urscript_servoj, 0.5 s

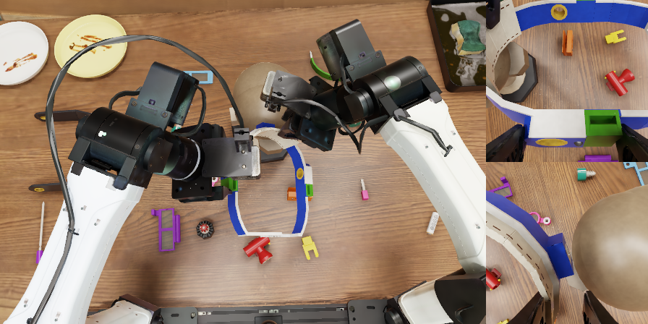R joints 23 95 97 -70 -26 -43, 318 -32 251, 15 54 -83, 95 -30 -2, 26. L joints -23 82 93 -83 24 64, 232 74 280, 8 -48 -87, -99 2 -10, 60. Camera 36 34 888, 33 1 -94, -3 -100 -3
servoj([0.4092, 1.6660, 1.6962, -1.2241, -0.4588, -0.7564]) # right
rq_move(186) # right
servoj([-0.4063, 1.4346, 1.6198, -1.4545, 0.4211, 1.1194]) # left
rq_move(92) # left

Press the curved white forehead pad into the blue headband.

servoj([0.3813, 1.6633, 1.7659, -1.3319, -0.4829, -0.7923]) # right
servoj([-0.4090, 1.4283, 1.6153, -1.4344, 0.4099, 1.1136]) # left
rq_move(204) # left
